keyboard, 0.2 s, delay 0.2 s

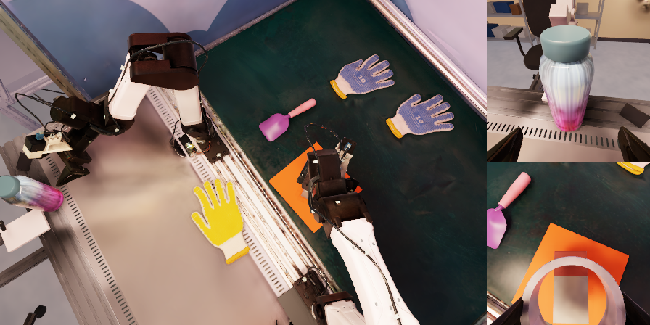R 215 764 201, 25 83 50, 90 0 -45, 87. L -502 766 219, -71 31 -63, -66 1 75, 98. Camera 898, 0 96 29, 100 0 0

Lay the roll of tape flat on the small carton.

R> f14 w2 x14 L> a6 f1 s7 k1 j2
